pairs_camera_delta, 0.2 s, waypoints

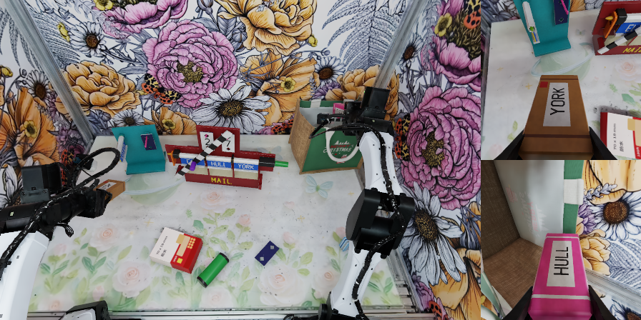R 356 -152 922, 7 -33 94, -3 -94 -33, 48. L -385 96 759, 10 -6 99, 99 12 -9, 56. Camera 885, 1 -65 -76

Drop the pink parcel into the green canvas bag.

R: position x=-3 y=-25 z=-11 rotation rx=+6.2 ry=-0.4 rz=-2.8 grip=-11 | L: position x=+1 y=-1 z=+0 rotation rx=-0.1 ry=+0.0 rz=+0.1 grip=-11
